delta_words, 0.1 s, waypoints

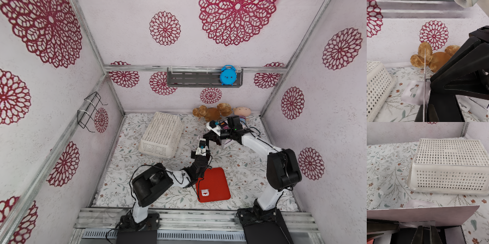R 130 741 514, -89 43 16, 18 1 98, 7. L 103 749 471, 16 6 99, 99 0 -16, 3. Camera 937, 0 76 65, 100 0 0

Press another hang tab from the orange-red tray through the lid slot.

R left 2 down 1 tipright 1 open 1 L right 7 near 2 cw 2 close 3
